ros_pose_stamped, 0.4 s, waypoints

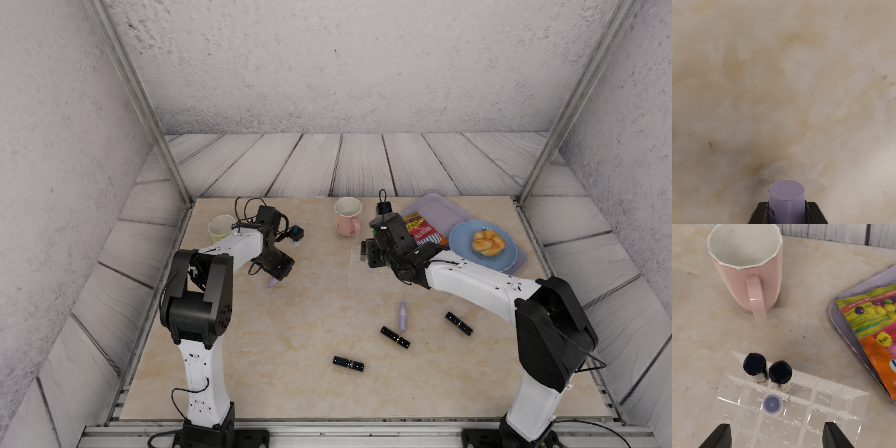R 423 -50 165, 74 14 -66, 17 -99 -1, 47. L 427 213 42, 25 -18 -95, -60 -80 -1, 15. Camera -135 61 887, 66 0 -75, 0 -100 0
right_pose: {position: {x: 0.4233, y: -0.0498, z: 0.1646}, orientation: {x: -0.908, y: -0.075, z: -0.411, w: 0.042}}
right_gripper: {position: 0.0474}
left_pose: {position: {x: 0.4266, y: 0.2135, z: 0.0417}, orientation: {x: 0.936, y: -0.315, z: 0.147, w: 0.046}}
left_gripper: {position: 0.0153}

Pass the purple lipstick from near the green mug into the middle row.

right_pose: {position: {x: 0.3692, y: -0.0588, z: 0.2165}, orientation: {x: -0.824, y: -0.221, z: -0.517, w: 0.070}}
right_gripper: {position: 0.0520}
left_pose: {position: {x: 0.4254, y: 0.2051, z: 0.1190}, orientation: {x: 0.961, y: -0.173, z: 0.146, w: 0.160}}
left_gripper: {position: 0.0000}
